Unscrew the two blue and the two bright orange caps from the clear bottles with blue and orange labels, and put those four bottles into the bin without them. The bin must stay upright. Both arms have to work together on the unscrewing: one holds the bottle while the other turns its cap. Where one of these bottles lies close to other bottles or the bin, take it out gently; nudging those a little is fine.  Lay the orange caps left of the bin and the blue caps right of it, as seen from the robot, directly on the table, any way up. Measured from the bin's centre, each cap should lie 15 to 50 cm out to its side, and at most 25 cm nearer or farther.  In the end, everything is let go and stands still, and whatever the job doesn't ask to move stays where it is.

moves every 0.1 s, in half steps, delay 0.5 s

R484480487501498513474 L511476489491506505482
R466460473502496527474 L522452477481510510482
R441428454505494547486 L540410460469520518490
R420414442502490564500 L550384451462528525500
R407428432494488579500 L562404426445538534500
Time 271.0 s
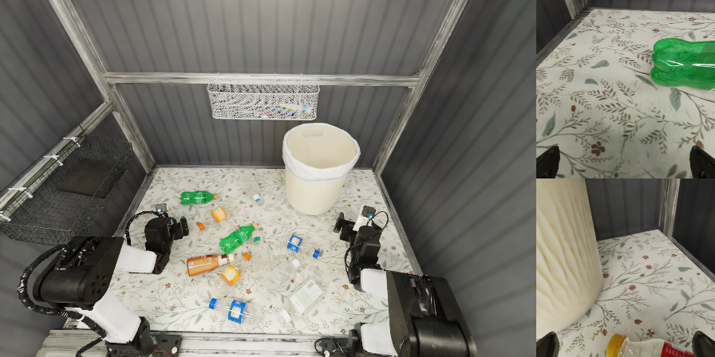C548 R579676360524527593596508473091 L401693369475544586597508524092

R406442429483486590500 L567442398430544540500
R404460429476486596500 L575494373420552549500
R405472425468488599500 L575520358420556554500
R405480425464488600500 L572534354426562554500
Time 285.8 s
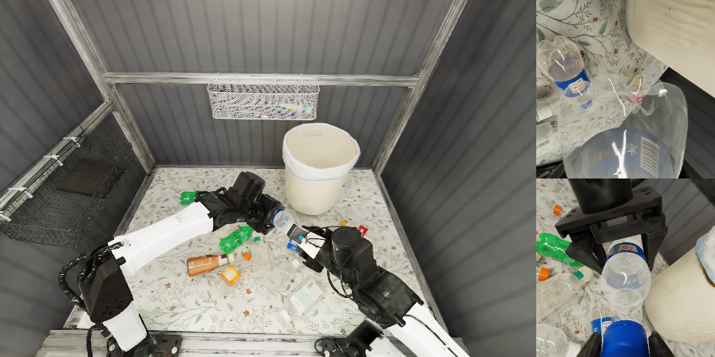C548 R521641325451543575557451566029 L508655349565569531541433562057

R500486494
R502492496
hold
hold
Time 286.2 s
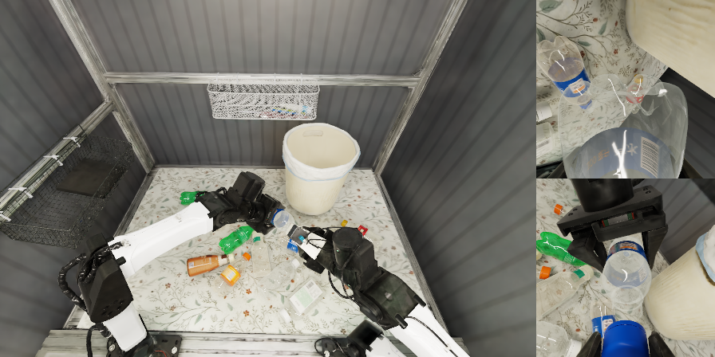C548 R522641325451544575557451566029 L508655349565569531541433562057

hold
hold
hold
R526512506490508504490
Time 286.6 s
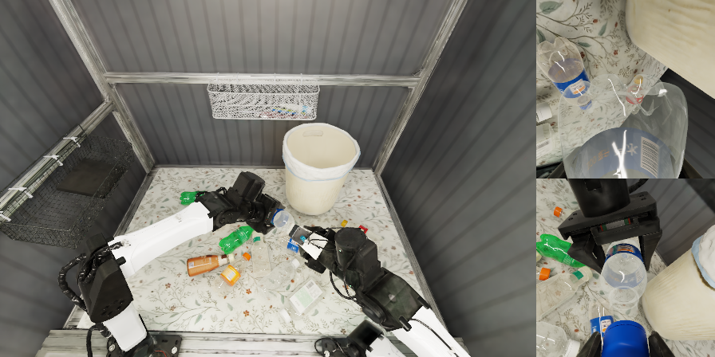C548 R522639324451543576557450566029 L508655349565569532541433562057

R552524510479514509490
R590540517461528521490
R605552512450534532490
R603560507441538543490
R592564501439538549490
R587568505440540553490
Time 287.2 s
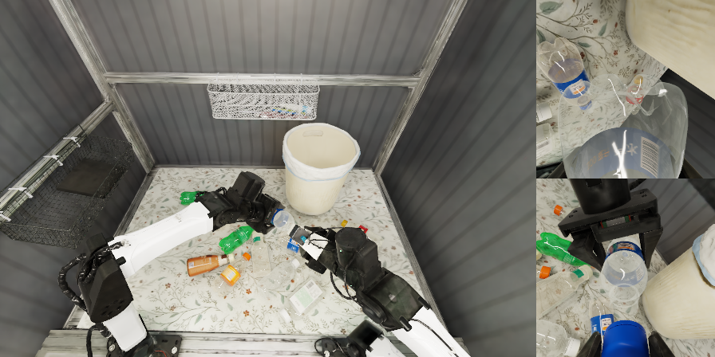C548 R524640325452544576558451565029 L508655349565569532541433562057

R586572511440542553490
R588568523446544547490
R587564535451544541490
R586560550458542528490
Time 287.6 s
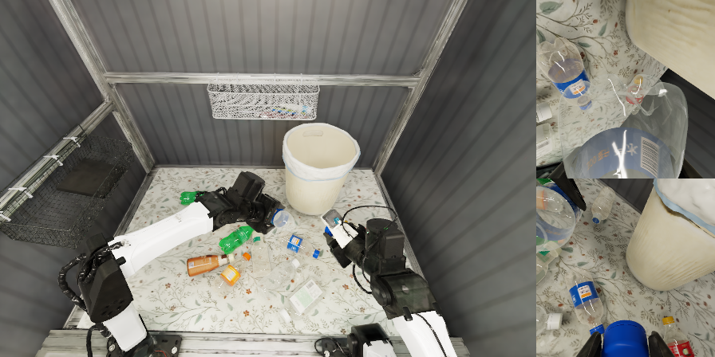C548 R546646330469554578580471552029 L508655349565569532541433562057

R587558561464540520490
R587552574468536509490
R592552587470534499490
R589550599473532493490
